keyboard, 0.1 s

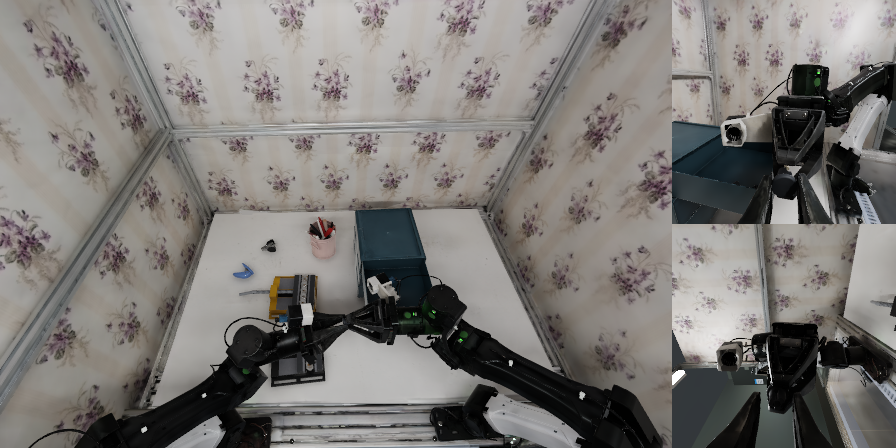R 24 614 270, -100 1 0, 1 100 -4, 24. L 2 619 268, 95 -19 24, 24 -4 -97, 16. Camera 904, -1 75 66, 100 2 0

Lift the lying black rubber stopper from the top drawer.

R> d9 w3 i3 q2 l1 L> a11 f5 s1 k1 q1 j1 x3
